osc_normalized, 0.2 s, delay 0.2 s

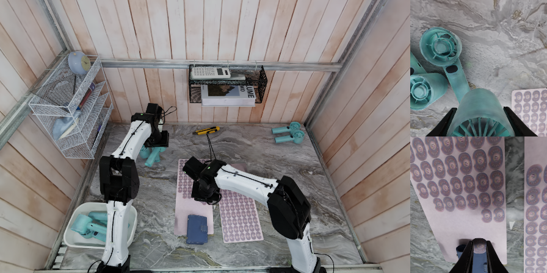R 277 26 65, 9 10 -99, -12 -99 -11, 19. L 527 224 100, 29 -7 -95, -5 -100 6, 53. Camera -93 48 896, 64 -3 -76, -2 -100 3

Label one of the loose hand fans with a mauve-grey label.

[-0.015, -0.038, 0.076, 0.045, -0.039, -0.083, 0.67, -0.135, -0.106, -0.011, -0.065, 0.113, 0.090, 0.74]
